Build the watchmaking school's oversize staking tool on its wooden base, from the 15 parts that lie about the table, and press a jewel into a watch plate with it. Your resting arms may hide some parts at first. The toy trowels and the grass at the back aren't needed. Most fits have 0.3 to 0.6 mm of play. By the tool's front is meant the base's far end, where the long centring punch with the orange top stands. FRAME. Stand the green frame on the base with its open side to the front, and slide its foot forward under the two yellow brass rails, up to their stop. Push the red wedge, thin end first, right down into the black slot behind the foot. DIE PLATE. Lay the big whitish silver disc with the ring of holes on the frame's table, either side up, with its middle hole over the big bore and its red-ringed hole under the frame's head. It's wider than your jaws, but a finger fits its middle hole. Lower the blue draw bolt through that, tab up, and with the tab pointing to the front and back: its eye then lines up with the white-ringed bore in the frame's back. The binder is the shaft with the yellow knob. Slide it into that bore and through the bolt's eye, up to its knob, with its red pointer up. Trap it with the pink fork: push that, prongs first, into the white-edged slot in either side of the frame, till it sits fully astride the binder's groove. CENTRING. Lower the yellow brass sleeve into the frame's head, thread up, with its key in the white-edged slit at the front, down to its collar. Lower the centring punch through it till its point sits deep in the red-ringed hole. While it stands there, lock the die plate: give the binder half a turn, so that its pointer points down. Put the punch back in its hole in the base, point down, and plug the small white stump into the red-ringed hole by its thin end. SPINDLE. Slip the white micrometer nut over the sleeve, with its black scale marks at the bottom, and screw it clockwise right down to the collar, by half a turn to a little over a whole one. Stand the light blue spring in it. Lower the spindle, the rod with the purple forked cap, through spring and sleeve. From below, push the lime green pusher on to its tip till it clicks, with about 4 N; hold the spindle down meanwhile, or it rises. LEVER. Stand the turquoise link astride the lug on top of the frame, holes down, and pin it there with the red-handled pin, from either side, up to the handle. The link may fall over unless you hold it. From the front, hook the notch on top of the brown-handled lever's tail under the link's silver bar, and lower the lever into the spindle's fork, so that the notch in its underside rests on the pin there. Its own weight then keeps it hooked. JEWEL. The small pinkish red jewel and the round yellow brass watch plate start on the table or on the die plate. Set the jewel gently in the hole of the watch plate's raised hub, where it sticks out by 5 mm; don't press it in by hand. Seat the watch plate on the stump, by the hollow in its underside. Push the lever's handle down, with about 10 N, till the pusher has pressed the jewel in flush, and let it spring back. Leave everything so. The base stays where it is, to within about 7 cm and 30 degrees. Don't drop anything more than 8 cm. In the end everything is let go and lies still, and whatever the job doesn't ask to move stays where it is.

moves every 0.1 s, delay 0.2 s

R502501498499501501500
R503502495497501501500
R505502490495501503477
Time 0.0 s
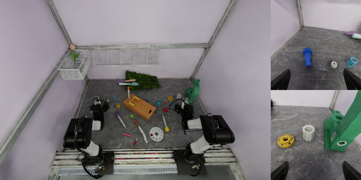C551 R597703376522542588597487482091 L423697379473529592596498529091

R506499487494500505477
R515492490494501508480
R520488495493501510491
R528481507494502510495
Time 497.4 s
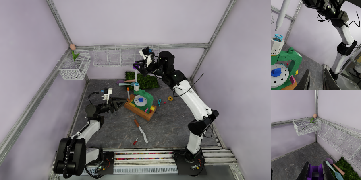C551 R497600381414513549549498587022 L485639344594480526513451414023

R505501493
R504502494498500500490
R504504494
R504502494
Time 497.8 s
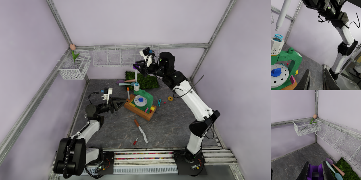C551 R497601381414513549549498587022 L485639344594480526513451414023

R504501494
R504498495
R504496494
R504496494
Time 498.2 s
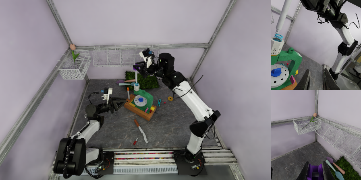C551 R497602381414514549549498587022 L485639344594480526513451414023

R504497494
R503496495
R502497497
hold
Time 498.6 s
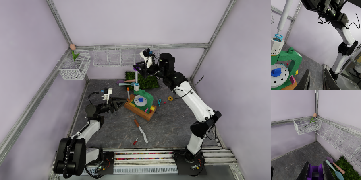C551 R498601380414513549549498587022 L485639344594480526513451414023

R500502501
R499503501
R499503501
R500503501
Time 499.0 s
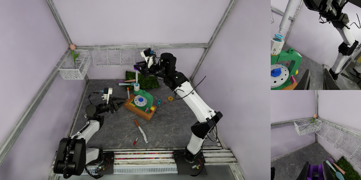C551 R498601379414513549549499587022 L485639344594480526513451414023

hold
hold
hold
hold
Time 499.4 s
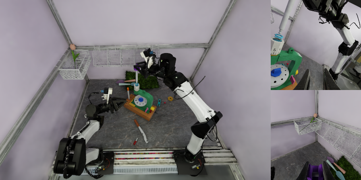C551 R498601379414514549549499587022 L485639344594480526513451414023

R500500500500501500509
R500501500
R500503500
R501503500
R501501500
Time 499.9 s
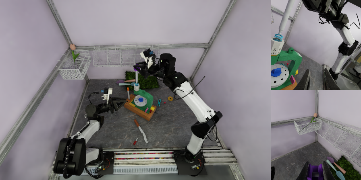C551 R498603379414514549549500587022 L485639344594480526513451414023

R502499499
R502498499
R502499499
R501500500
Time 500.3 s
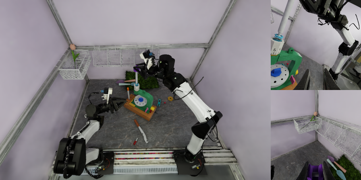C551 R498604379414515549549500587022 L485639344594480526513451414023

R502501500
R501502500
R501501500
R501500500502501502500
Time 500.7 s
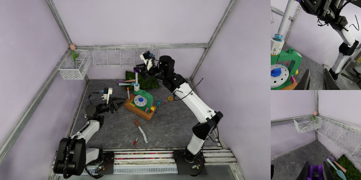C551 R498606379414515549549500587022 L485639344594480526513451414023

R501500500
R501501500
R501501500
R501501499502500501500
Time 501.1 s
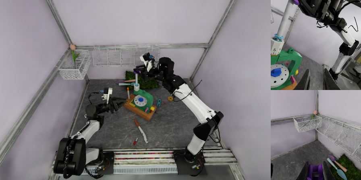C551 R498608379414514549549500587022 L485639344594480526513451414023

R501502499
R502502499
R502502499
R502501500501500500500
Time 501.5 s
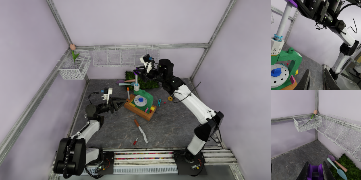C551 R498610379414514549549500587022 L485639344594480526513451414023

R503500501
R502499501
R502501501
R502501500
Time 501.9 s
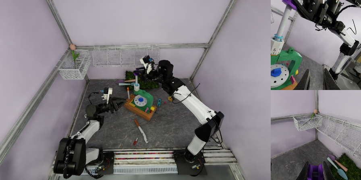C551 R498612379414514549549500587022 L485639344594480526513451414023

R503502500
R503500500
R503497500
R502495500
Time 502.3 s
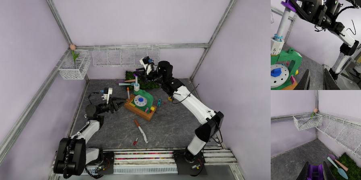C551 R497613379414514548549500587022 L485639344594480526513451414023

R502496499
R502496499
R501497499
hold
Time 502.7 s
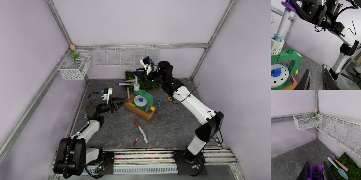C551 R498612379413513548549500587022 L485639344594480526513451414023

hold
R500502501
R500502501
R500502501
R500502501
R500502501
R500502501
R500502501
R500502501
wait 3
R500502501
hold
R500503501
R500504500
R500505500
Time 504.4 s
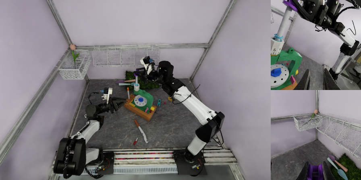C551 R498612379413513548549499587022 L485639344594480526513451414023

R500503500
R500501500
R500499500502501502500
R500501499
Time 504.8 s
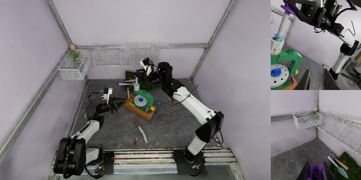C551 R498615379414515548549500587022 L485639344594480526513451414023

R501502498
R501500498
R501499498
R501496497502500502500
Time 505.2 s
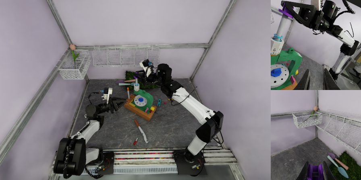C551 R497619380414515548549500587022 L485639344594480526513451414023

R501497497502500502500
R501497497502500502500
R501498497502500503500
R501497497502500502500
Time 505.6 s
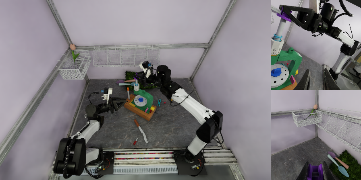C551 R497622380414515548549500587022 L485639344594480526513451414023

R501498498
R500498498
R500500498
R500500498
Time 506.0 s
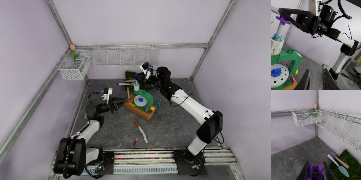C551 R497624380414515548549500587022 L485639344594480526513451414023

R501500497
R501500498
R501501498
R501500498
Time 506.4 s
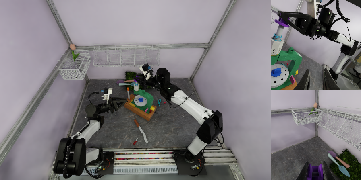C551 R497626379414514548549499587022 L485639344594480526513451414023

R501500498
R501500498
R501501498
R500501498
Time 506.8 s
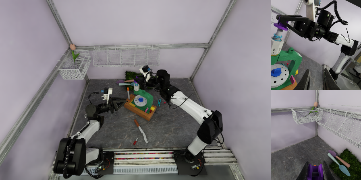C551 R498628379414514548549499587022 L485639344594480526513451414023

R500501499
R500501499
R500501499
R500502499
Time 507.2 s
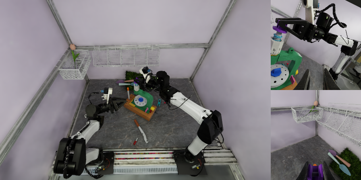C551 R498631379414514548549499587022 L485639344594480526513451414023

R500503498
R500504498
hold
R500500498500501501500
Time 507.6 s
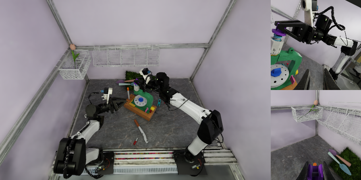C551 R498633379414514548549499587022 L485639344594480526513451414023

R500501498
hold
hold
hold
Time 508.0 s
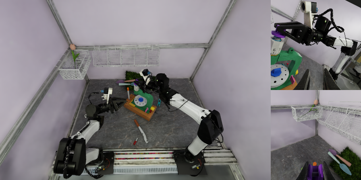C551 R498634379413513548549498587022 L485639344594480526513451414023

hold
R501500500498501500527
R501501500498500500527
R501500500498501500515
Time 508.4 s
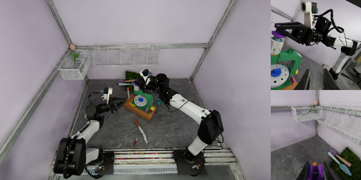C551 R498634379413513548549498587033 L485639344594480526513451414023

hold
hold
hold
hold
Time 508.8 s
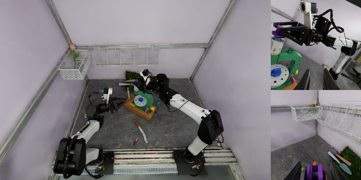C551 R498635379414514549549500587048 L485639344594480526513451414023

R500497500
R500497500
R500497500
R500497500
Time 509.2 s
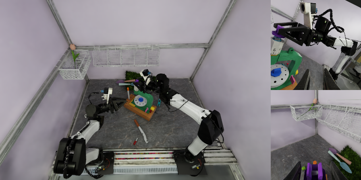C551 R498634379414514549550500587048 L485639344594480526513451414023

R500497500
R500497500
R500497500
R500498500
R500498500
R500498500
R499498500
R499498500
R500498500
hold
hold
R500498500
R499498500
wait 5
L499508502496499503500
L497516504492498506500
L495519504491497508500
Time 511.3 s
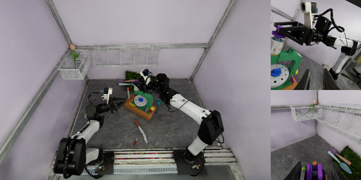C551 R498634379414514549550500587048 L485640344594480527514450415023

L494519501492497510500
L494518500493498510500
L494516499494498511500
L494513499495499511500
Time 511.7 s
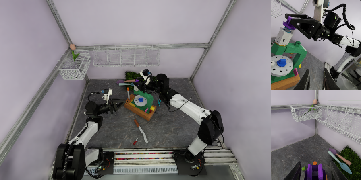C551 R498634379414514549550500587048 L482646346594491533522442422023

L494512498496499511500
L494512497496499511505
L494513496495499511505
L492513496495498511500
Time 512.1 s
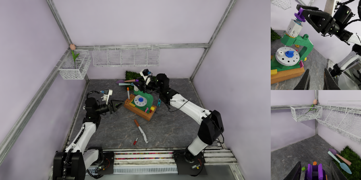C551 R498634379414514549550500587048 L480651347593504537531438428026

L491514497495497512500
L489515498494497514500
L489516498494496515500
L487520499492496517505
